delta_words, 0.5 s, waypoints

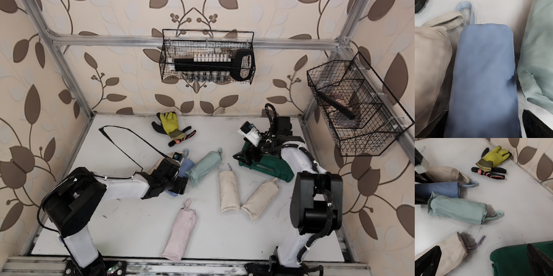R 139 729 557, -70 58 41, 52 2 86, 97. L -124 858 488, 22 79 57, 93 1 -37, 79. Camera 885, 0 77 64, 100 0 0

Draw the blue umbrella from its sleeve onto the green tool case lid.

L left 4 down 8 near 5 tipaway 0 close 1
